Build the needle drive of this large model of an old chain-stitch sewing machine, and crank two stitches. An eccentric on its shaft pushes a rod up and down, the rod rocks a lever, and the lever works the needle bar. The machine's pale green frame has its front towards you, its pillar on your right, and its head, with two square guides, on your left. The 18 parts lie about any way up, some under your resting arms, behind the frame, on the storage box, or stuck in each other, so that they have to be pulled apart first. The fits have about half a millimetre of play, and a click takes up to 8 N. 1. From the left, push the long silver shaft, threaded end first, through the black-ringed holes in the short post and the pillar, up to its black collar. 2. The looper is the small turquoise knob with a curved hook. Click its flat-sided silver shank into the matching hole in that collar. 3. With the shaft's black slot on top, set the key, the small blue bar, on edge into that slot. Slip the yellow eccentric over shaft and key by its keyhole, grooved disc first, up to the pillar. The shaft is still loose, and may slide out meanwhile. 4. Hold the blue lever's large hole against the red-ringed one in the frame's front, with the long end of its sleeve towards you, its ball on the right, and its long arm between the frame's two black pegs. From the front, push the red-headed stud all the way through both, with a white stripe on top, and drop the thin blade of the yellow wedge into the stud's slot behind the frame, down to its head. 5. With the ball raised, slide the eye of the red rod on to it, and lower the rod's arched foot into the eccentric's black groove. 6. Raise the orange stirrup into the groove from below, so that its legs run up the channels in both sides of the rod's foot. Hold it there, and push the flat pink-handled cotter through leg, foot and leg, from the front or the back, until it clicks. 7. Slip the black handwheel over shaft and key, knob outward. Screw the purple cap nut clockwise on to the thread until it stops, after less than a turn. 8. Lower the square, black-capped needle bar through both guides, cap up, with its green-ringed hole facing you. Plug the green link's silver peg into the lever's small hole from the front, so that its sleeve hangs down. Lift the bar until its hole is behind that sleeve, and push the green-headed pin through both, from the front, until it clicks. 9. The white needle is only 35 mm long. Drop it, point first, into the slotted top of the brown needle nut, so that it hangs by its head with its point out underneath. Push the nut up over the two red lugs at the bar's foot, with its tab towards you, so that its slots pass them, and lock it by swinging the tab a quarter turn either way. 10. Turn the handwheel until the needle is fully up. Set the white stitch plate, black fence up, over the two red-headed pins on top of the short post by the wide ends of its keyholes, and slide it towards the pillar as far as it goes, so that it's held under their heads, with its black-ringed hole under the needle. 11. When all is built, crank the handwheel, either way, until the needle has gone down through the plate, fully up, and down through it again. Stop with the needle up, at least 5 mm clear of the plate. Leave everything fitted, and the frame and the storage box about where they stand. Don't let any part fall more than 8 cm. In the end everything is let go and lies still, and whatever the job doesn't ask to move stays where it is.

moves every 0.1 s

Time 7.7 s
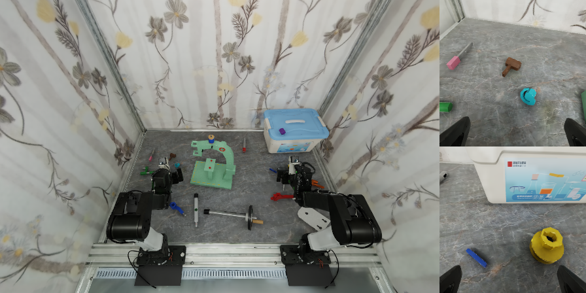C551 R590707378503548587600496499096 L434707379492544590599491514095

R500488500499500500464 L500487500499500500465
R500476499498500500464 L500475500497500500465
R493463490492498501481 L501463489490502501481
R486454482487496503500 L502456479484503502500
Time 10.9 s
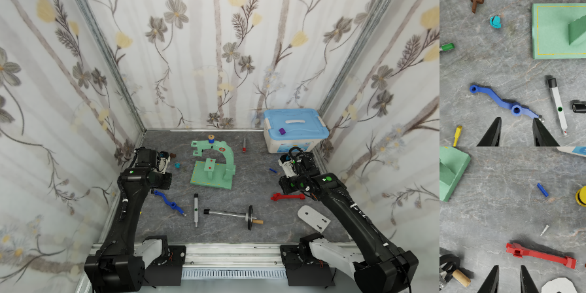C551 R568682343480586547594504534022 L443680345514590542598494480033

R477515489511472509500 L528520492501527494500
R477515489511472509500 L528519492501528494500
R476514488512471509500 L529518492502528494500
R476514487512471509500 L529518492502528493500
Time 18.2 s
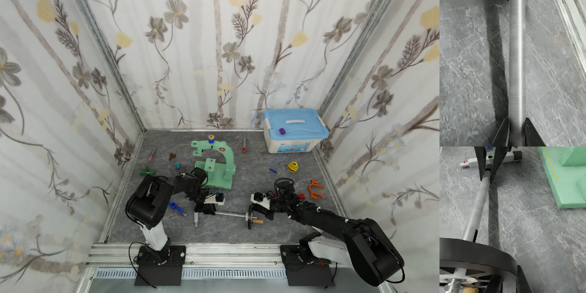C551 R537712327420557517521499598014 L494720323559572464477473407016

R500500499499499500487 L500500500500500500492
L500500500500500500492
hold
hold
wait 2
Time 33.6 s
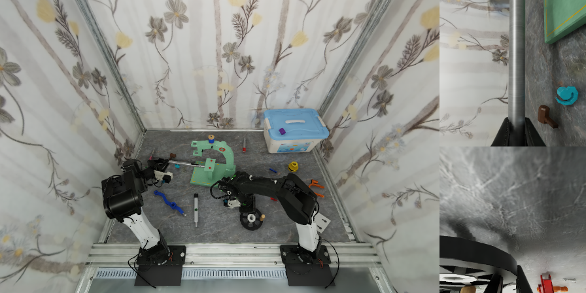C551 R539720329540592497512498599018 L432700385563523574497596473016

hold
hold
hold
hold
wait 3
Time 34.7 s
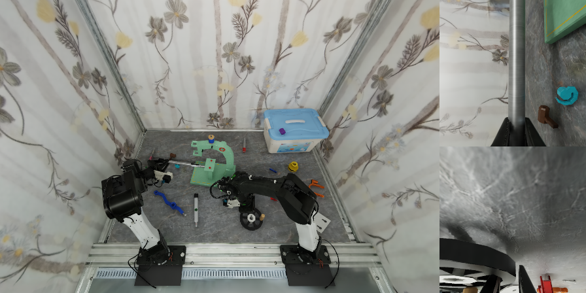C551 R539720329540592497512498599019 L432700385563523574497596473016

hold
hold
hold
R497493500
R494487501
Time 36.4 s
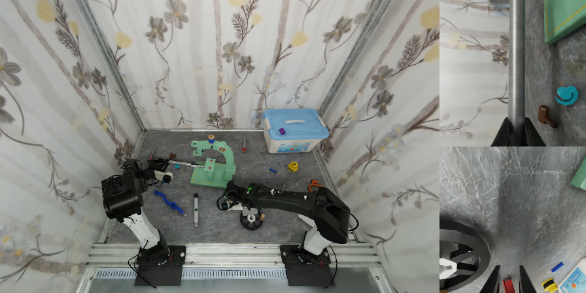C551 R533711333511591540482462591019 L432700385563523574497596473016

R476482523525483517500
R475480523525484517500
R474477523525484519500
R474476522525485518500
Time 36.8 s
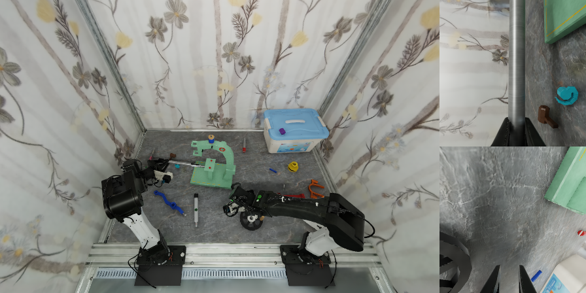C551 R531710337495583555473446579019 L432700385563523574497596473016

R477477518520488516500
R476475519521489517500
R476474520522488518500
R480474518521489517500
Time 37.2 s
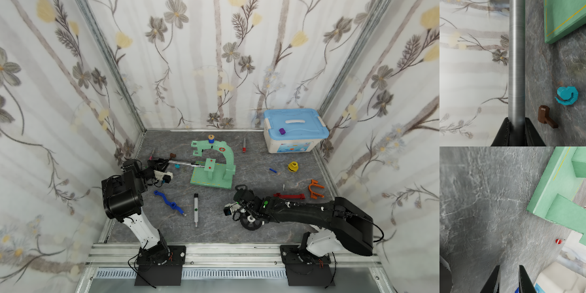C551 R527710339480574564468434567019 L432700385563523574497596473016

R479472517520490517500
R481471516516493516500
R484474512512496514500
R487476509509498512500
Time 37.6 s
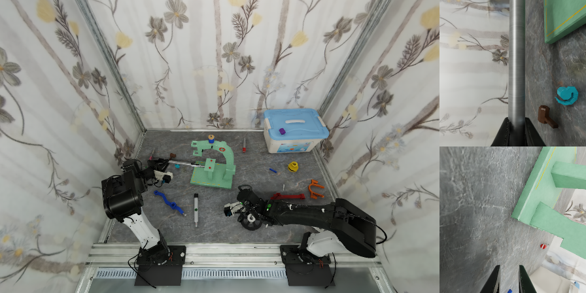C551 R525708341471567569467426558019 L432700385563523574497596473016

R490479507507499510500
R493481506506500509500
R494482506506500509500
R494484505505501509500
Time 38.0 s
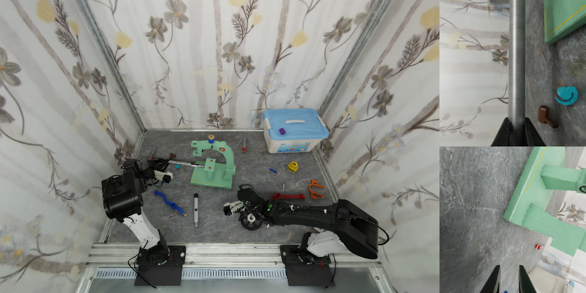C551 R524705342468563571469423556019 L432700385563523574497596473016

R495489504504501507500
R496493503502500504500
R498496502
R499498501
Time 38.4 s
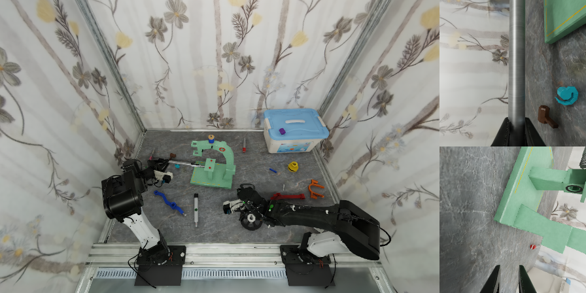C551 R522703343466560572473420554019 L432700385563523574497596473016

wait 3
L503501499
L506501499
L508501498
L509501498
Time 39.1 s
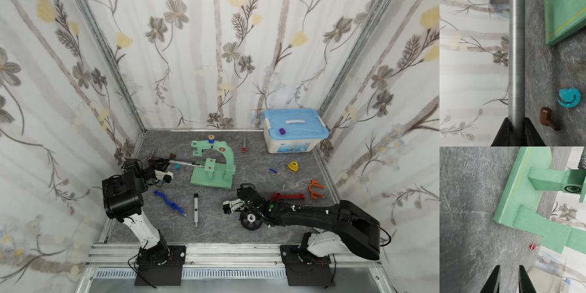C551 R522703343465560572473420554019 L433700385564522573496596474016

L506503497
L503504498
L501505498498497500490
L500505498498497500490
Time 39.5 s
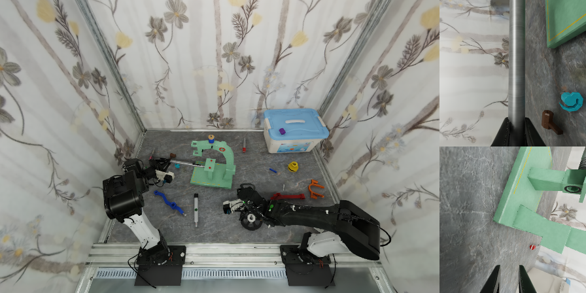C551 R522703343465560572473420554019 L434699385564522573496597475016

L500505498498497500490
L500505498498498500490
L500505499
L500503500
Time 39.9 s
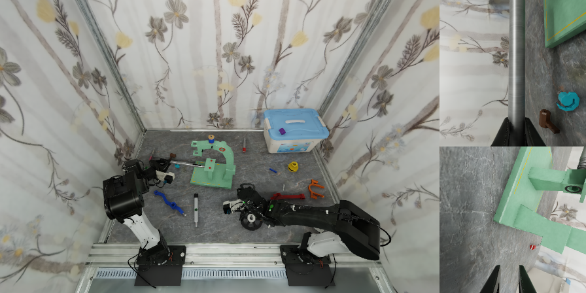C551 R522703343465560572473420554019 L434700385563523574496596473016

hold
hold
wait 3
L502500500
L504500500
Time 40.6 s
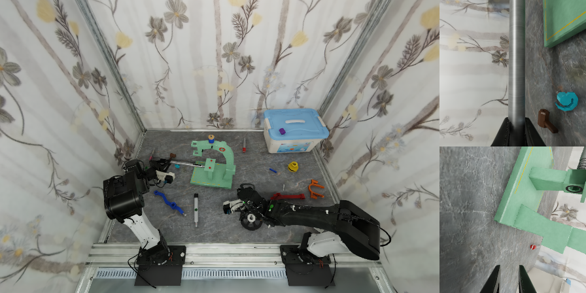C551 R522703343466560572473420554019 L434700385563523574496596473016

L504500500
L502500500
hold
hold
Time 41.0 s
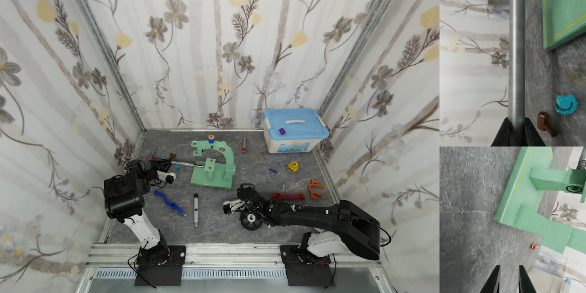C551 R522703343466560572473420554019 L435701385563524574496596472016

hold
L501499500
L503499500
L503499500
L502498500
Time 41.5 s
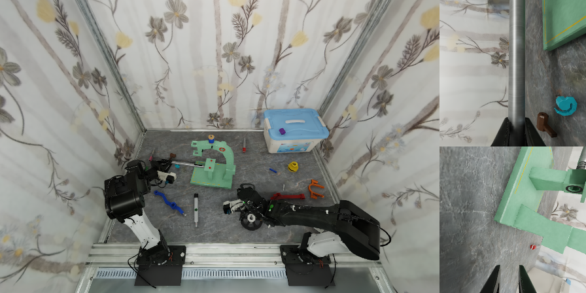C551 R522703343466560572473420554019 L436701384563524574496596472016

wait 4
L502499500
L504500500
L504500500
L503500499
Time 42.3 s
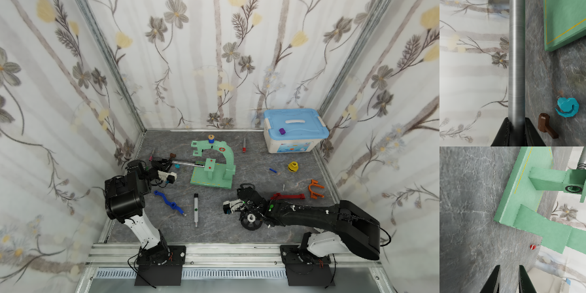C551 R522703343466560572473420554019 L436700385563524574496596473016

L502500499
hold
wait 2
L508500499
L513500498
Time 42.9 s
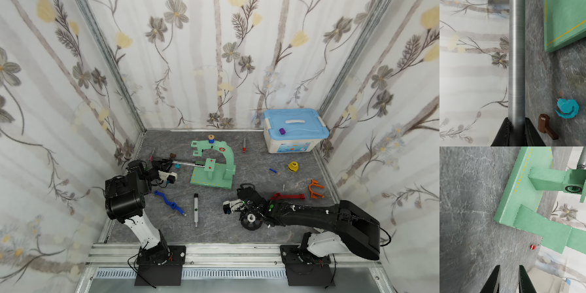C551 R522703343466560572473420554019 L437700384563524574496596473016

L515500497
L510500498
L508500498
L508500498
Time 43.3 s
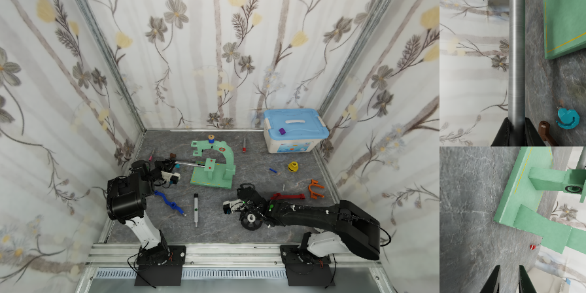C551 R522703343466560572473420554019 L441700384563524574496596473016

L510500498
L510500498
L510500498
L509501498
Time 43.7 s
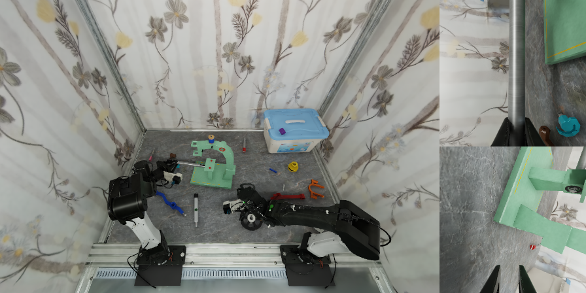C551 R522703343466560572473420554019 L443700384562524574496596473016

L505500499
L503500499
hold
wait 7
L512500498
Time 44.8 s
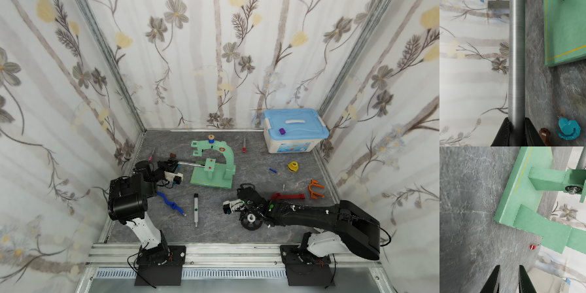C551 R522703343466560572473420554019 L444700383562524574496596473016

L523500496
L532501495
L534501495
L534501495
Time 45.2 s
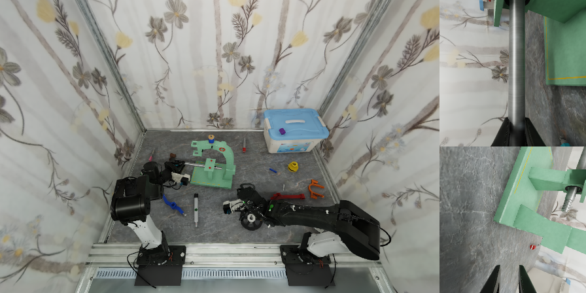C551 R522703343466560572473420554019 L455700382563523574495596473016

L533501495
L533502495
L533502496
L525501498
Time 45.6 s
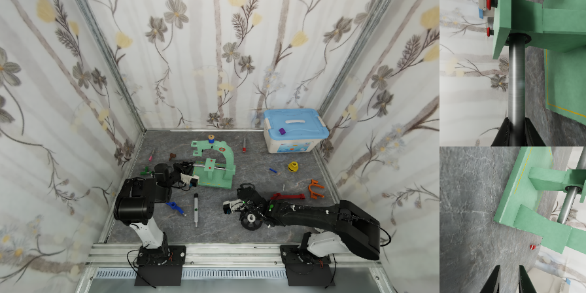C551 R522703343466560572473420554019 L465700380563524574496596472016

L520501498
L521500498
L523500498
L517501499
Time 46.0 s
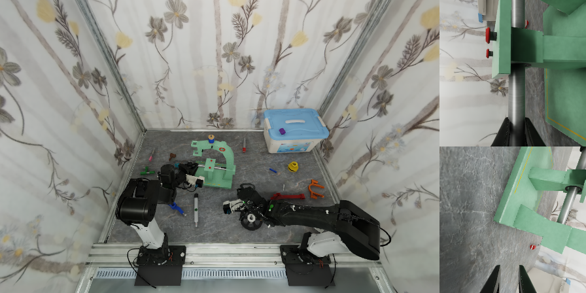C551 R522703343466560572473420554019 L472700379563524574496596472016

L513501500
L511501500
L511501500
L511501500
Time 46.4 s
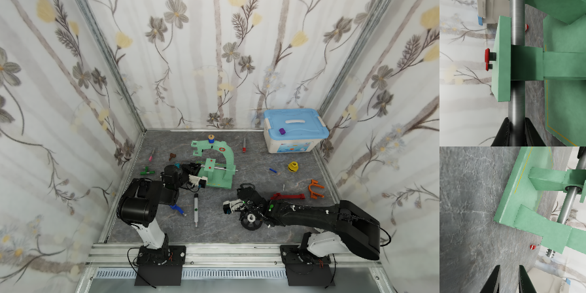C551 R522703343466560572473420554019 L475700379563524574496596472016

L511501500
L511501500
L509501500
L506501501
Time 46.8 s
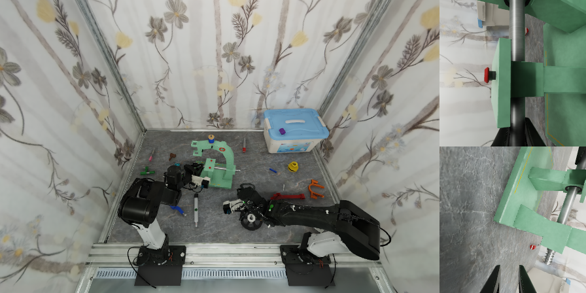C551 R522703343466560572473420554019 L478700378563524574496596472016

L503501501
L501501501
L501501502
L501501501
L501501502
L501501502
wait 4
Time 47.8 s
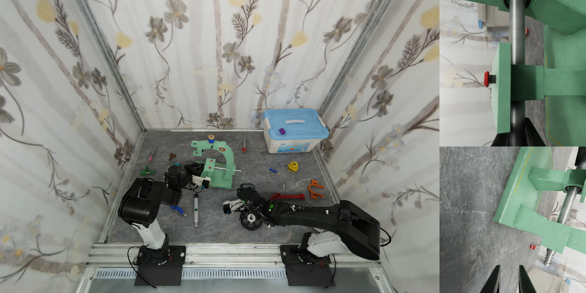C551 R522703343466560572473420554019 L478700378563524574496596472016

hold
hold
L500501501501500501519
L500501501501500501519
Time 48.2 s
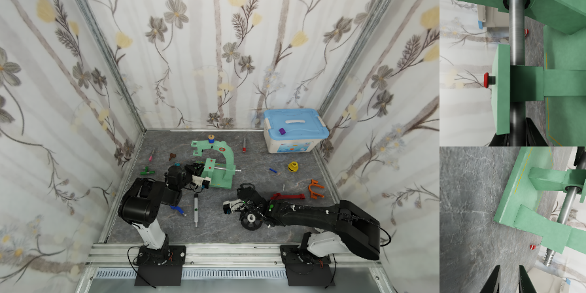C551 R522703343466560572473420554019 L479700378564523574495596473026

L500501502500499500515
L496503503
L495503503498498500500
L495503503498498500500
